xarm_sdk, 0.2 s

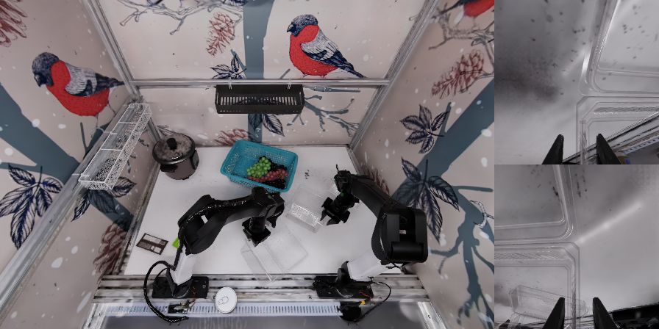R 233 -276 76, -14 26 -96, -65 -75 -11, 23. L 156 31 47, -27 13 -96, -74 -66 12, 26. Camera -126 53 880, 64 0 -77, 0 -100 0
right.set_servo_cartesian([232.6, -275.7, 75.7, -173.3, 15.9, -39.3])
right.set_gripper_position(214)
left.set_servo_cartesian([155.7, 30.7, 46.7, 172.9, 15.6, -50.1])
left.set_gripper_position(245)

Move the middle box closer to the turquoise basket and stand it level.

right.set_servo_cartesian([230.0, -265.2, 51.2, -173.0, 16.5, -39.7])
right.set_gripper_position(206)
left.set_servo_cartesian([152.8, 31.7, 47.6, 172.9, 15.3, -49.0])
left.set_gripper_position(26)
